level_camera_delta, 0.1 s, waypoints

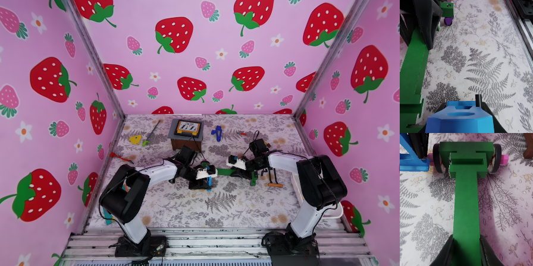R 156 840 434, -71 70 7, 9 -1 100, 28. L 33 815 365, 74 67 -9, -9 -4 -100, 39. Camera 885, -1 77 64, 100 1 0

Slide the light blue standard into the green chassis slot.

R501499500499501500472 L503497521505499498461
